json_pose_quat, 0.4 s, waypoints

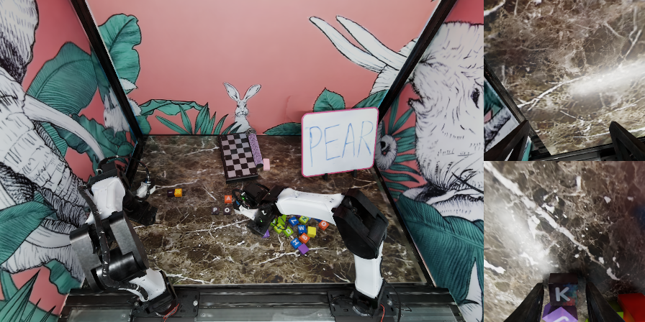R 251 11 19, 9 15 -98, 86 -50 0, 47. L 248 424 100, 8 -3 -100, -34 -94 0, 92. Camera -123 87 863, 64 -2 -77, -1 -100 2
{"right": {"position": [0.251, 0.011, 0.019], "rotation": [0.043, -0.864, -0.496, -0.077], "gripper": 0.047}, "left": {"position": [0.248, 0.424, 0.100], "rotation": [0.007, 0.984, -0.174, 0.040], "gripper": 0.092}}

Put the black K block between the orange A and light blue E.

{"right": {"position": [0.249, 0.010, 0.019], "rotation": [0.037, -0.866, -0.494, -0.067], "gripper": 0.019}, "left": {"position": [0.248, 0.423, 0.100], "rotation": [0.008, 0.984, -0.174, 0.039], "gripper": 0.093}}
